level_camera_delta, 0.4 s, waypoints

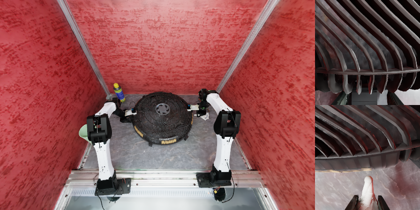R 354 724 490, 0 100 -1, 24 1 97, 20. L -227 769 469, 50 87 7, 17 -2 -98, 46. Camera 797, 1 77 63, 100 -1 0

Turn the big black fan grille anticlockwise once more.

R498503498501502500480 L500509503499499501492
